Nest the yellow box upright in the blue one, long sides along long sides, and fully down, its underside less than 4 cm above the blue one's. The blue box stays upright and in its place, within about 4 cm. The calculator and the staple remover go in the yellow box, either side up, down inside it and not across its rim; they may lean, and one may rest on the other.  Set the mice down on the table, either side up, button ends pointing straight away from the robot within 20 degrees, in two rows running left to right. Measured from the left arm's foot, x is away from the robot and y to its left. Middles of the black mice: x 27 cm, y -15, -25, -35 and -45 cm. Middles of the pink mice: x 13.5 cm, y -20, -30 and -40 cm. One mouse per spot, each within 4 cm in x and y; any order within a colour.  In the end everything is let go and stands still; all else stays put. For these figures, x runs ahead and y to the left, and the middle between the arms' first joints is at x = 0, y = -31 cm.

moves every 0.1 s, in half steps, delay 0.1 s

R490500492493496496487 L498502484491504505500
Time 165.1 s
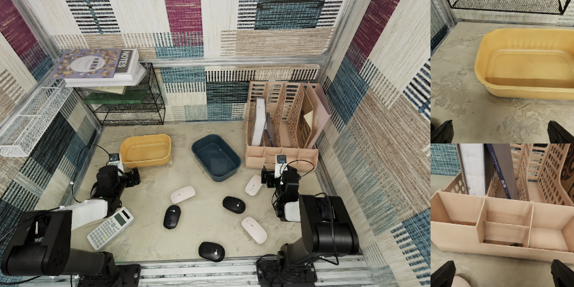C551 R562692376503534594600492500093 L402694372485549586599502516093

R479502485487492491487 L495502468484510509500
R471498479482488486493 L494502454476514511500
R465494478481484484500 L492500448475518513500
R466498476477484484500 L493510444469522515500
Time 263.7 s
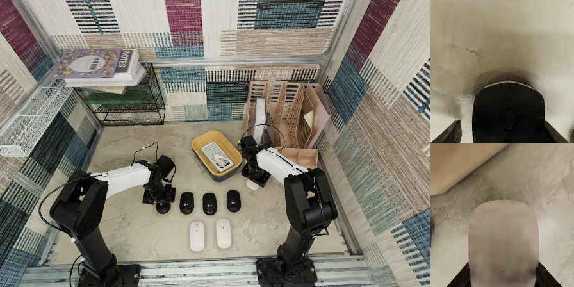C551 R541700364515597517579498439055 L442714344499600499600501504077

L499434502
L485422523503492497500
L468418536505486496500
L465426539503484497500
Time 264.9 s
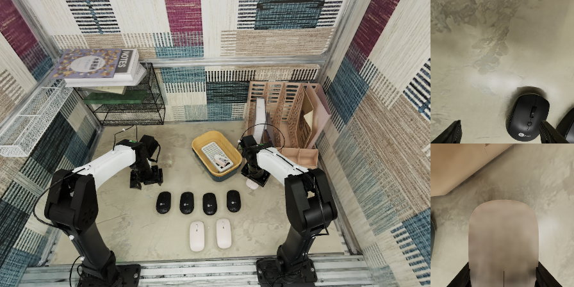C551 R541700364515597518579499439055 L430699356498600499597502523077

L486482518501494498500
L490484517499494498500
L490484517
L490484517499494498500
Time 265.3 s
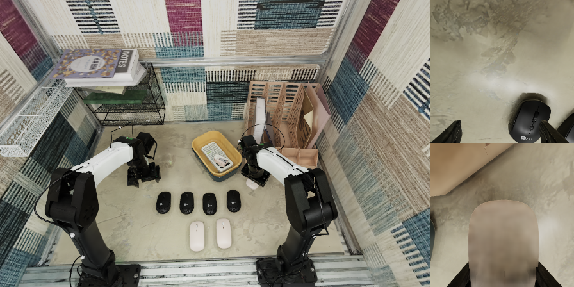C551 R541700364515597518579499439055 L428698359498600499596502526077

L490484515
L494484510
L498486507
L502488506
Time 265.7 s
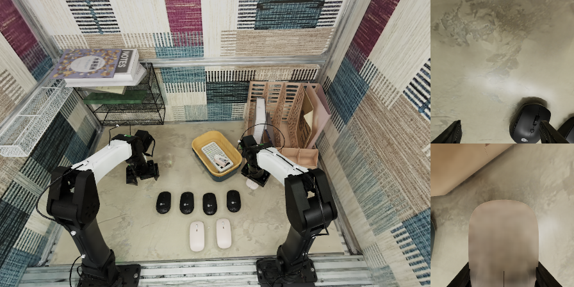C551 R541700364515597518579499439055 L426698360498600498596502529077

L502488506
L502488506
L502490506
L501494502
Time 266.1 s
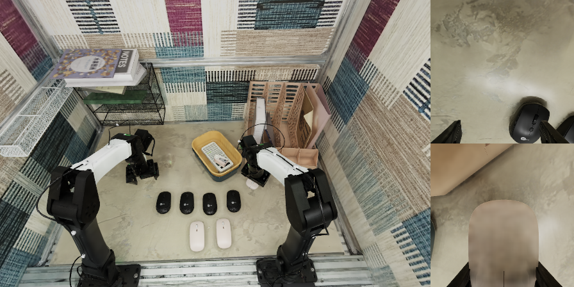C551 R541700364515597518579499439055 L426697361498600499596502529077

hold
hold
hold
hold
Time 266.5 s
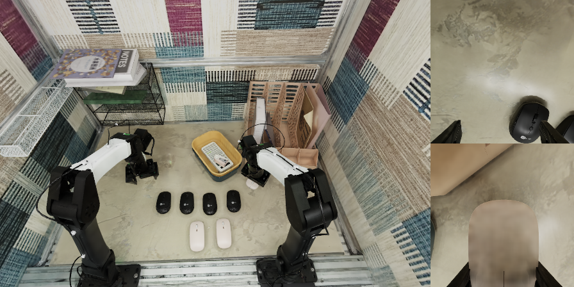C551 R541700364515597518579499439055 L426696361499600498596502529077

hold
hold
hold
R475498484494488500490
R450492468487478499490
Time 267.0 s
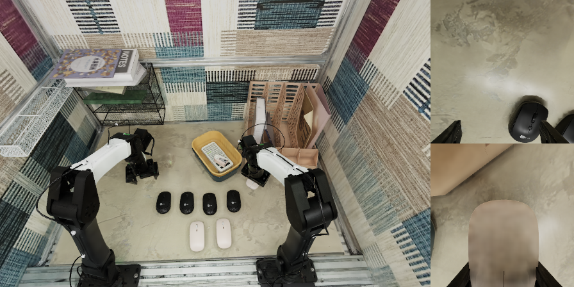C551 R541700364515597517579499439055 L426696361499600498596501529077

R447492467487476497490
R439492459485472498490
R439496450481470499490
R446500453481472499490
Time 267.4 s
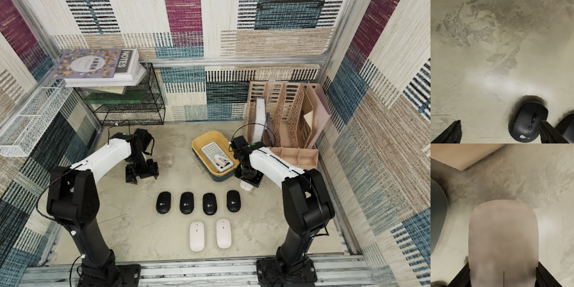C551 R533697361514598516586496449055 L426696361499600498596501529077

R438500449479468500490
R435500445477466498490
R440502448479468500490
R437502445477466500490
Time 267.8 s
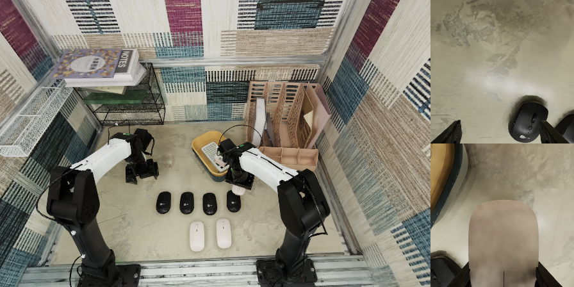C551 R522695355512598512593493463055 L426696361499600498596501529077

R437502443477466500490
R440504446477468500490
R435504443477466500490
R436506439475464501490
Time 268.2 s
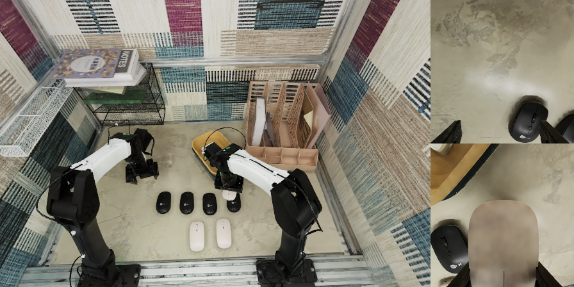C551 R513694350511599509597492478055 L426696361499600498596501529077

R441506444477466500490
R438506440478464502490
R436506439476464503490
R440506442478466502490
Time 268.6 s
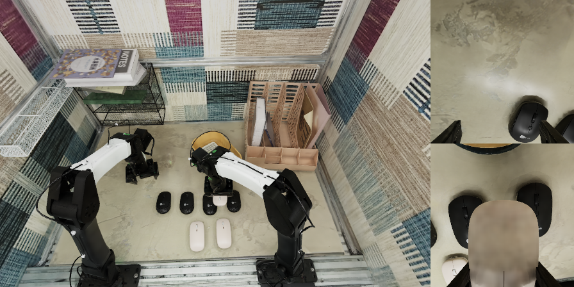C551 R501693343509600503600492497055 L426696361499600498596501529077

R436506441476466503490
R437506436475464501490
R442506441478466502490
R439506438478464502490
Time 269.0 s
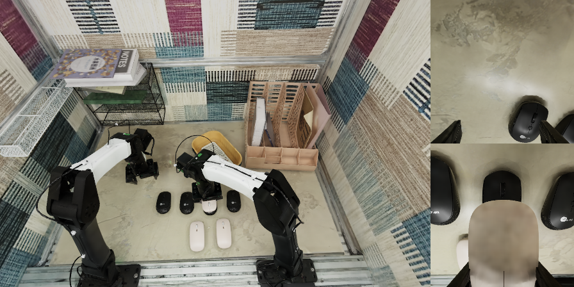C551 R490692336506600498599494515055 L426696361499600498596501529077

R439506436476462503490
R442506441478466502490
R439510438476464503490
R441514435476462503490
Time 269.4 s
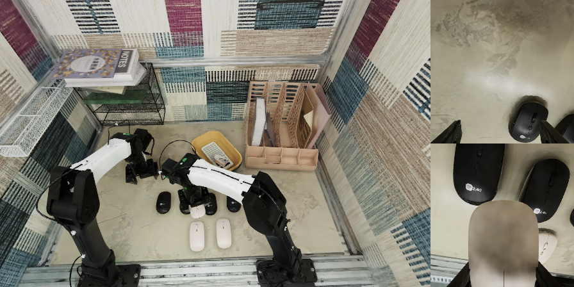C551 R479691330504600493595499532055 L426696361499600498596501529077

R446514440478464502490
R445524436478464504490
R443530435476464504490
R444534441478466504490
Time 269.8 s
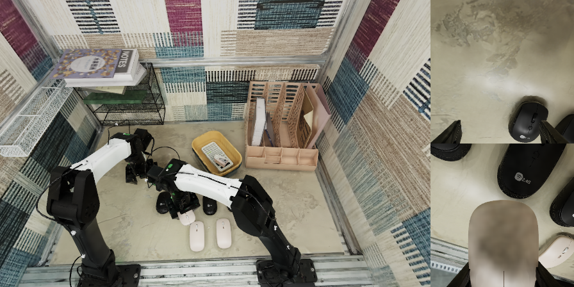C551 R468693323503599488588503548055 L426696361499600498596501529077

R439538438479464506490
R439540436479462506490
R447536442479466506490
R467526455483430513490
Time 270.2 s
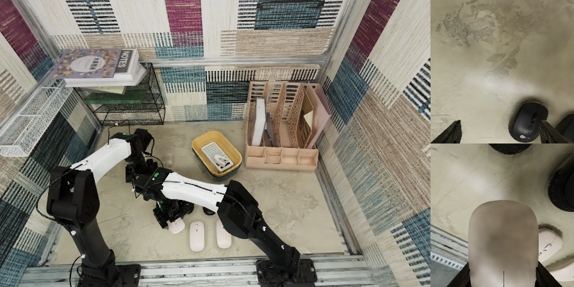C551 R458697316501598483578510561055 L426696361499600498596501529077

R492518469484396519490
R502510479488366526490
R503508481490350530490
R503510481488342532490
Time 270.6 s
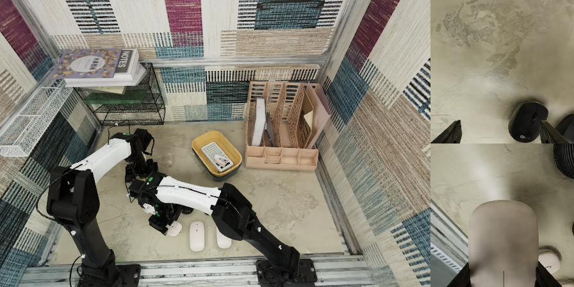C551 R455699314501598481542517589055 L426696361499600498596501529077

R503510482489336534490
R503510482489334534490
R503510482489334534490
R503510482489334534490
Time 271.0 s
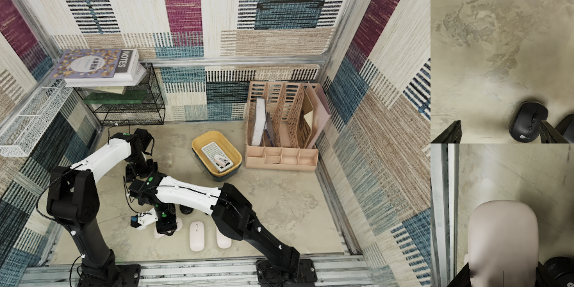C551 R455699313501598481466519592055 L426696361499600498596501529077

R503510482489334534490
R503510482489334534490
R503510482489332536490
R503540482488378526490
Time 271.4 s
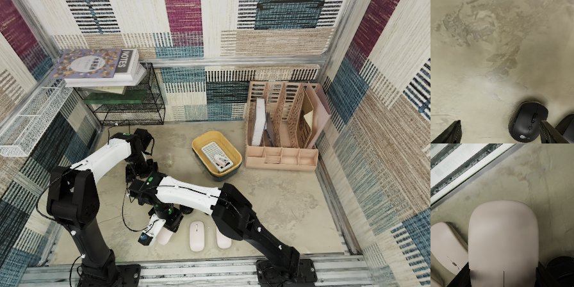C551 R455699313501598480409509540055 L426696361499600498596501529077

R503570481490422515490
R505568480489460505490
R502562483488478503490
R496558485490488503490
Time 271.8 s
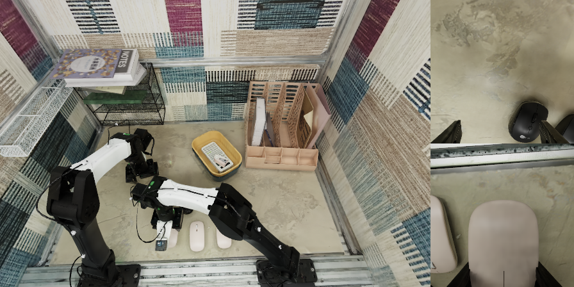C551 R456704312502598480400502503055 L426696361499600498596501529077

R503560482489492499490
R507560481489496497490
R507546481489496497490
R507534481489498497490
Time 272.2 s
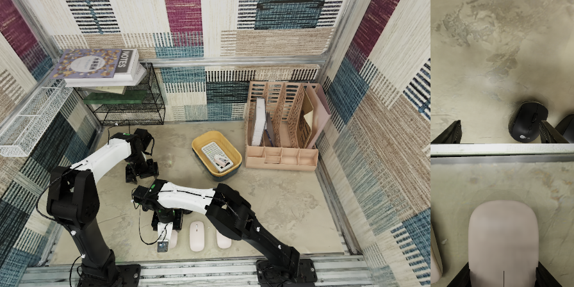C551 R455710313500598481400499499055 L426696361499600498596501529077

R509526481489498497518
R513524480488498495518
R515524479488498493517
R515522479488498493500
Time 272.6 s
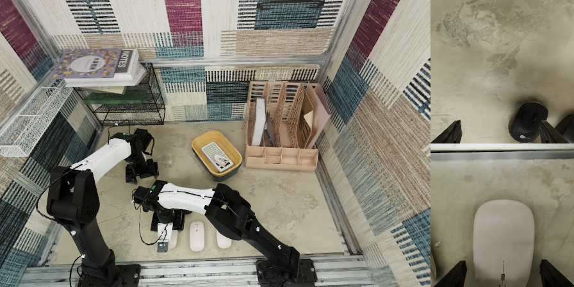C551 R454711313498598481400498499071 L426696361499600498596501529077

R513520480488498493500
R512518484490498494500
R508470490493498496500
R507422494
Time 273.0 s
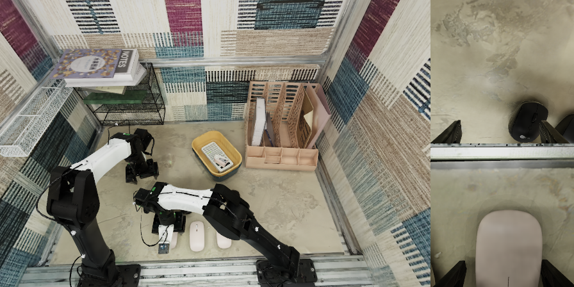C551 R455714311501597476400500498072 L426696361499600498596501529077

R499376498501500504500
R500350500503502510500
R510382497502502506500
R513412496
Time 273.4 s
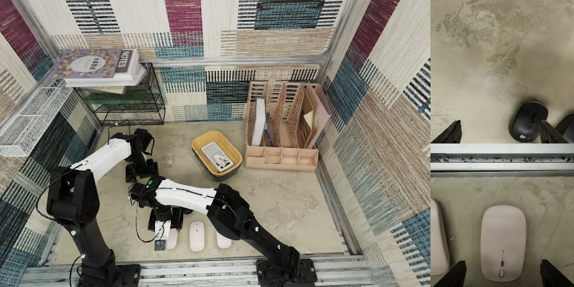C551 R454702311500597476400499498072 L426696361499600498596501529077

R512442497
R508460498
R502462501504500505500
R499462502504500507500
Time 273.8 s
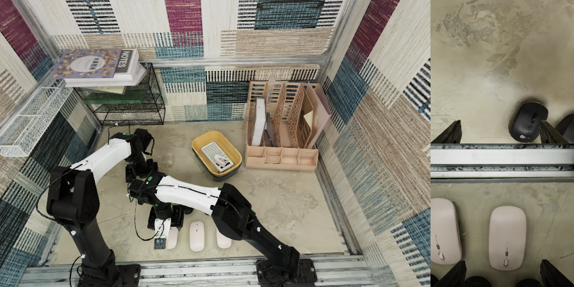C551 R456697310501597474400501498072 L426696361499600498596501529077

R497464503504502507500
R495470504504502507500
R497482503
R499496502
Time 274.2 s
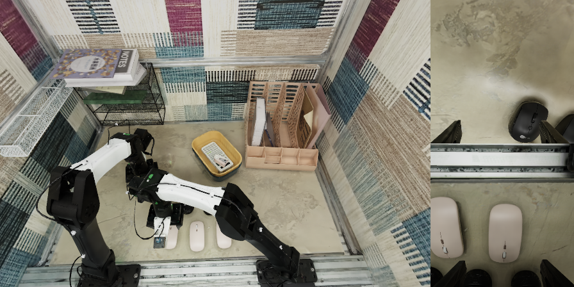C551 R455693311498597476400497498072 L426696361499600498596501529077

R501506502
R501508502
R501508502
R501508502
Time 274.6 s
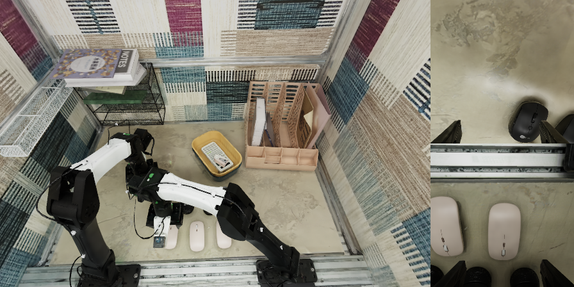C551 R455692311497597476400497498072 L426696361499600498596501529077

R501508502
R501506502
R500506500
R500506500
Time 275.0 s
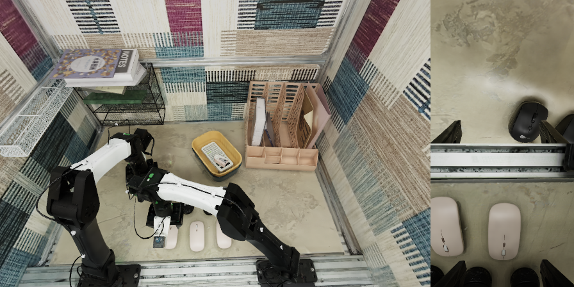C551 R455692311497597476400497498072 L426696361499600498596501529077

R501506502
R501506502
R500506500
R500506500
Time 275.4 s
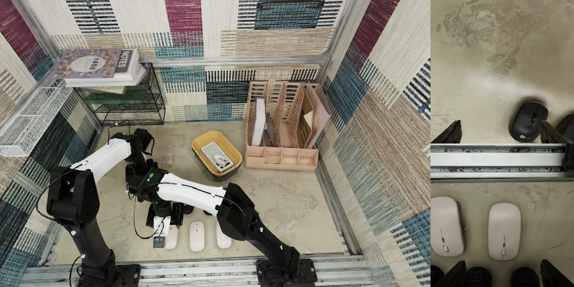C551 R455692311497597476400497498072 L426696361499600498596501529077

R500506500
R500506500
R500506500
R500506500
R500504500
R500504500
R500504500
done
